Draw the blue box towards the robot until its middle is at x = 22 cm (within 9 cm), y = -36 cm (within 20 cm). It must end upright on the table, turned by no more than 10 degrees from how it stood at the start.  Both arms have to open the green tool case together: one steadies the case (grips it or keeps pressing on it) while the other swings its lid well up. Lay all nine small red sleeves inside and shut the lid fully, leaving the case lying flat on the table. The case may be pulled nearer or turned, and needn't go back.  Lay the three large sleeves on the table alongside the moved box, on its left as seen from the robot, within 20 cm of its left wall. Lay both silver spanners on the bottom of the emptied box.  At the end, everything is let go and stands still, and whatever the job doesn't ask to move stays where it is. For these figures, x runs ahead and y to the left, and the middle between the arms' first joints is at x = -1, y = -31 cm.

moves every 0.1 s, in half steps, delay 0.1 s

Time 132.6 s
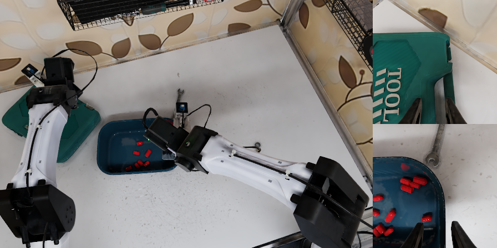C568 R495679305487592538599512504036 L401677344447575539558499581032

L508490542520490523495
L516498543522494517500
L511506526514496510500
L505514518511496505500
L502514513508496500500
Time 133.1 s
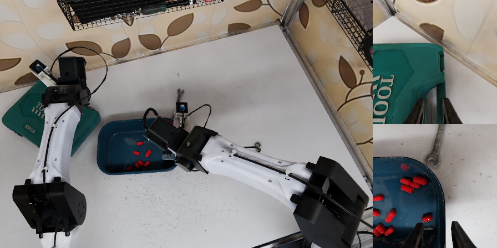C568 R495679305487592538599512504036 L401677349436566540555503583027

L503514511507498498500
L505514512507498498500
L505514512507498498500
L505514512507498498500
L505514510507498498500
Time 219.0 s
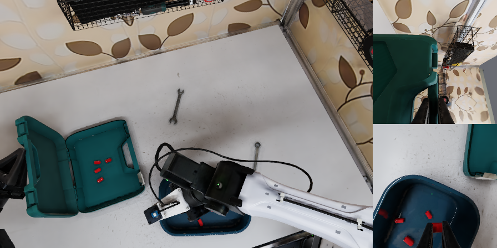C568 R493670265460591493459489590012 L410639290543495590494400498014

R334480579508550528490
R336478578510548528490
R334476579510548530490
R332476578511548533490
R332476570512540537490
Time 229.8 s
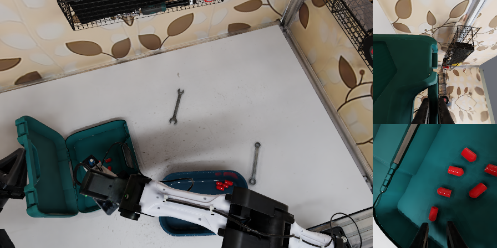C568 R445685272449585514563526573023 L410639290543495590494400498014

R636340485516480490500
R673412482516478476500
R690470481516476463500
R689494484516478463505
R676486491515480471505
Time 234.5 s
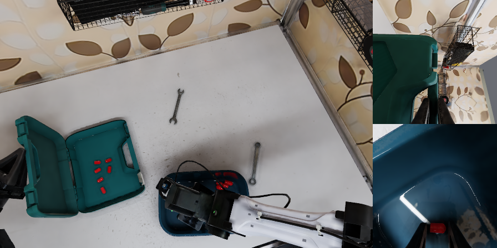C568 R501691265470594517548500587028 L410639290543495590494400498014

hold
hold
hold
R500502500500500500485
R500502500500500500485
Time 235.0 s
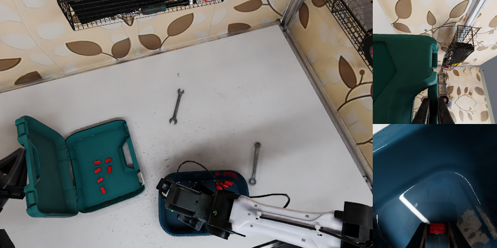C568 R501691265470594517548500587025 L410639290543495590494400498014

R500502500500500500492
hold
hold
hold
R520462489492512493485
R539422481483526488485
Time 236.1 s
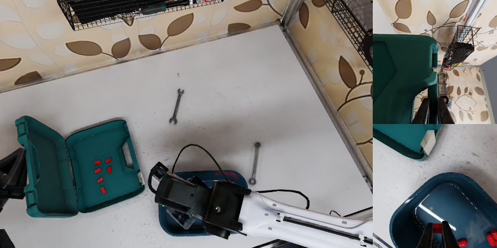C568 R493669266464592515567514573012 L410639290543495590494400498014

R368514543468564509490
R366518543467564511490
R359504545470564516490
R338488551479554527490
R326480556485546535490
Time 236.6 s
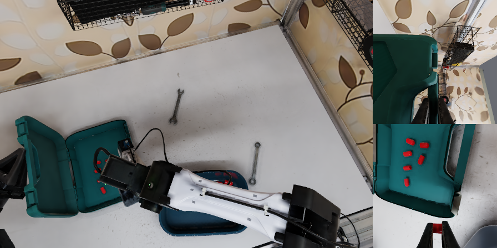C568 R462673276461591514586531541012 L410639290543495590494400498014

R371518540490532526490
R422556524492520514490
R477576508493512502490
R493568504496508501490
R498544501498506501490
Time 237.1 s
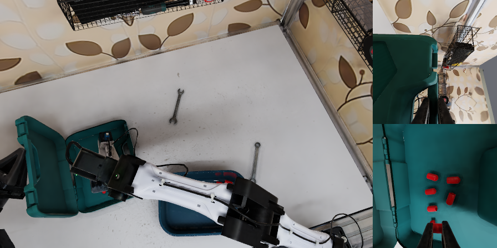C568 R443683282455588515588540526012 L410639290543495590494400498014

R497532503
R493516504499504502516
R495510503499504502516
R493500504499502502513
R493496504
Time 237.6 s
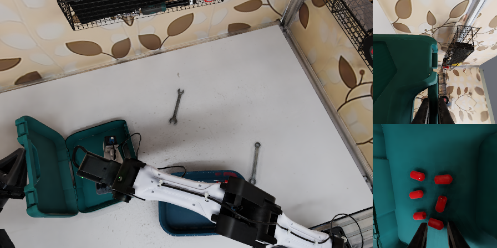C568 R444690281456589515588540524026 L410639290543495590494400498014

R493496504
R493496502
R511460497499502498500
R530426490497502491500
R549376490499506491500
R559332491501510498500
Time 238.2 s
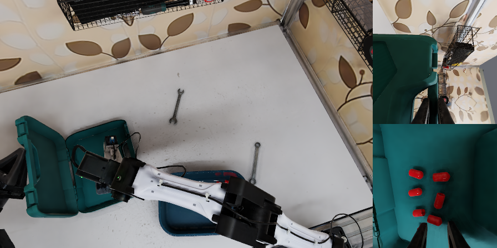C568 R446688281459590513590537523026 L410639290543495590494400498014

R591320484504516499500
R615326479507522498500
R654388468505528483500
R675450459501532471500
R687496450499532462500
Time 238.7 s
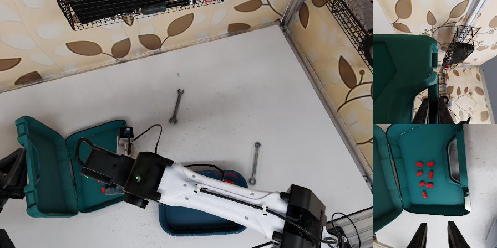C568 R463662277463591517593535513026 L410639290543495590494400498014

R689506449498532460500
R686496452500532465500
R683482455504532468500
R667480459506530475500
R651484465506526481500
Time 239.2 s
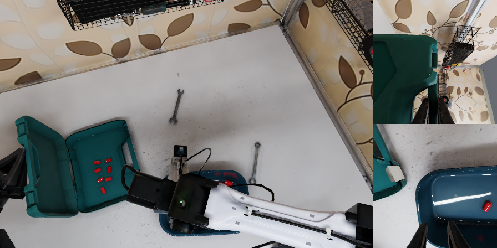C568 R496665266488598517599513495026 L410639290543495590494400498014

R619506474507520485500
R593524482505514489500
R573544487504508487500
R564554490505504485500
R543532496505502491500
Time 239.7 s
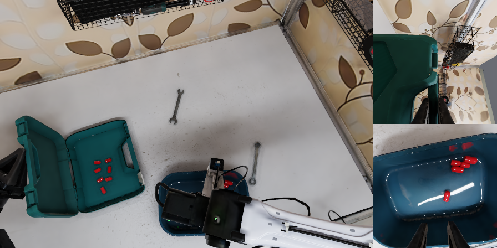C568 R516672260500599516599503485026 L410639290543495590494400498014

R525508501507500496500
R511490505508500500500
R513488504509500499500
R516488503507500498500
R518488503507500498500
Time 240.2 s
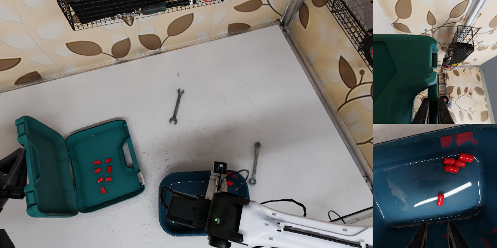C568 R518675260502599517599501484026 L410639290543495590494400498014

R518490503505500497500
R516492501
R513496500
R509500499
R507502498
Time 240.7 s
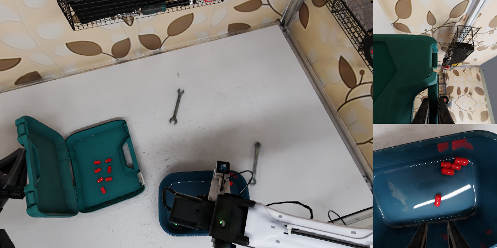C568 R519674260502598519599501484026 L410639290543495590494400498014

hold
hold
hold
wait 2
R483522507502500507500
R469544513504500514500
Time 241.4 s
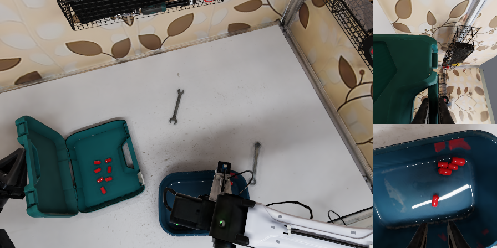C568 R520674260503598519599500484026 L410639290543495590494400498014

R473568513503500511500
R482580511503500505500
R487574509
R489564507500500500500
R489546509500500500500
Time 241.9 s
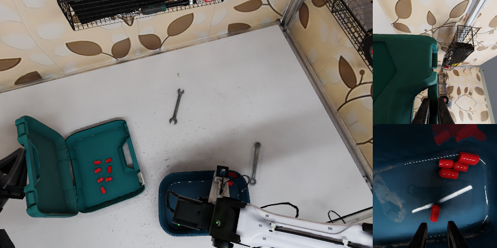C568 R520687260502598519599501484026 L410639290543495590494400498014

R493538508
R496528507
R496520505
R494514506
R494514505
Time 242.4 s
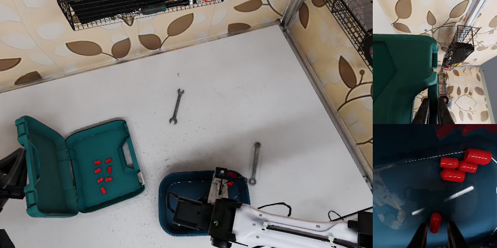C568 R520690260502598520599502484026 L410639290543495590494400498014

R496514505
R498514506
R499512504
R499508504
R499504502
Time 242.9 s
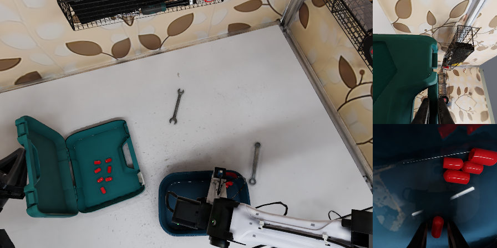C568 R519691260502598519599501485026 L410639290543495590494400498014

hold
hold
hold
R502500501501500498482
R502500501501500498482
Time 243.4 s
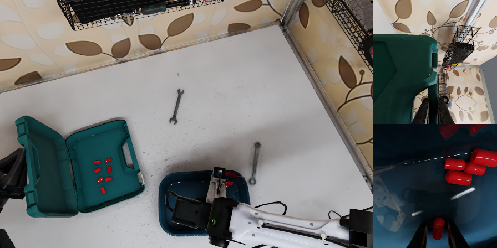C568 R519691261502598520599501485022 L410639290543495590494400498014

R500500500501500498491
hold
hold
hold
R519458491495496490491
R541416481489490482491
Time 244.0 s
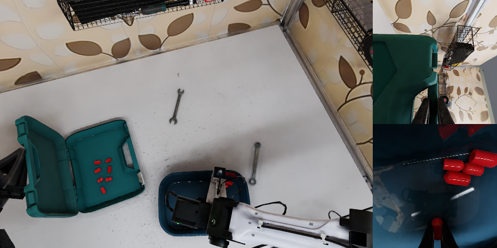C568 R520691261504598519599499485005 L410639290543495590494400498014

R510372486489488496495
R473344492490486518495
R423372485490484526495
R394414470487480521495
R375468456484476512495
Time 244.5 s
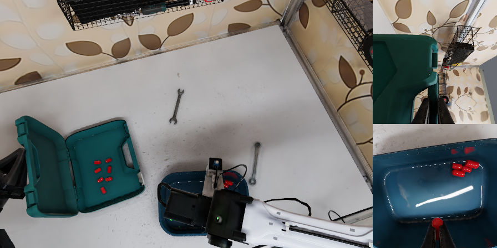C568 R513670261496598518599506491005 L410639290543495590494400498014

R364500444482474505495
R363510441482474505495
R361504443481476507495
R349496446484476512495
R342494448485476516495
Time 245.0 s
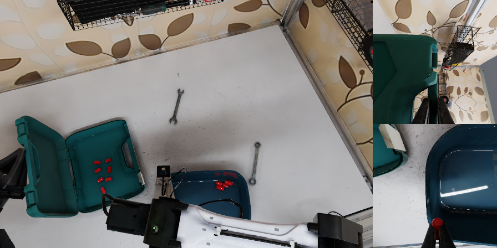C568 R484671255491599511599509505005 L410639290543495590494400498014

R336502454489478524495
R334508462491480531495
R393544467492486520495
R446574471491490508495
R489576476492494500495
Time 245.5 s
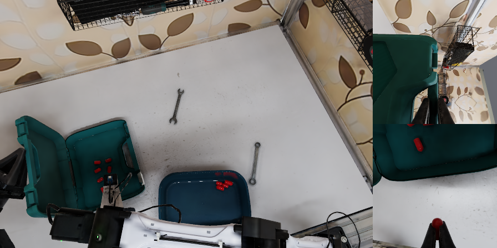C568 R455678250478597506597521515005 L410639290543495590494400498014

R494566477492494500495
R494546479493496502495
R494534479493496502495
R491518481494496505495
R489510480494496505495
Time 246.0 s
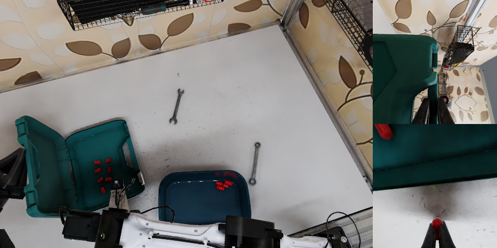C568 R457690250483598505598516515005 L410639290543495590494400498014

R489504480494496505519
R489500480494496505519
R491500481494496505514
R491500481494496505500
R493500483495496503500
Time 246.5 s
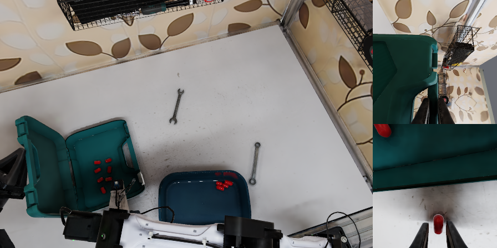C568 R456691249482598504597517515023 L410639290543495590494400498014

R495498488
R521456492495498494500
R545412495498498487500
R556358509504506495500
R552308522510512507500
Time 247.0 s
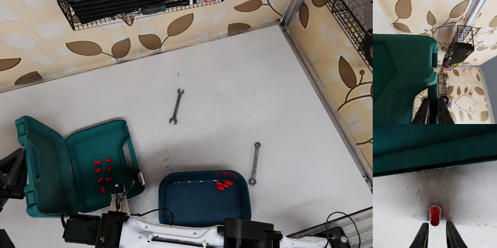C568 R459689247486599501598514516023 L410639290543495590494400498014

R585312543517526512506
R617340563525536508506
R662406579527546494505
R678458594528552483500
R685486600529554480500
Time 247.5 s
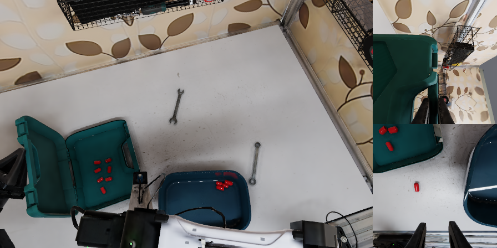C568 R478664252485598511599514505030 L410639290543495590494400498014

R679486599531554480500
R666476594533552489500
R654470593533550495500
R622488581529542501500
R590506569526534504500
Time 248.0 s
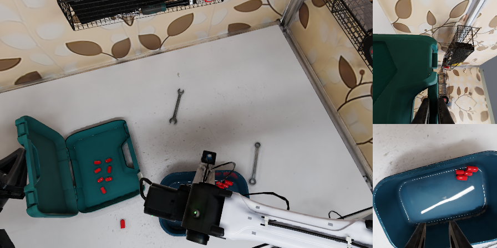C568 R512666267505597524597501476030 L410639290543495590494400498014

R566534545519522500500
R556550528512514493500
R536528519511510497500
R517500520512508502500
R504482522513508504500
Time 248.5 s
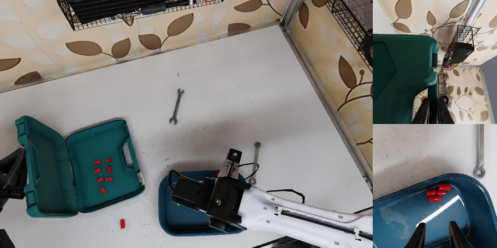C568 R525676271513595527594497467030 L410639290543495590494400498014

R506480521511508504500
R509480519510506501500
R509480517510506501500
R508482515510506501500
R505484510508504502500
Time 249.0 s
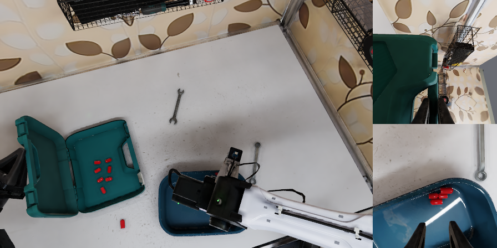C568 R525676272512595530594499465030 L410639290543495590494400498014

R505488506
R504494501
hold
hold
hold
